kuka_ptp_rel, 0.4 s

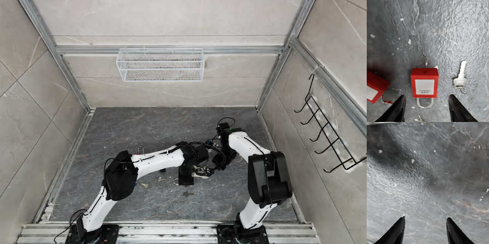R joints 9 97 65 -58 0 -36, 292 -256 71, 0 0 -100, 71 -70 0, 52. L joints -59 130 108 -67 0 30, 226 -76 49, 0 0 -100, -100 -1 0, 59. Camera -120 -65 880, 65 0 -76, 0 -100 0

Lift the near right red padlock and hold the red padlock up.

R: GRIP(52.7)
L: PTP_REL {A1 -0.03, A2 0.62, A3 -1.70, A4 2.41, A5 0.00, A6 -0.04}
L: GRIP(59.0)
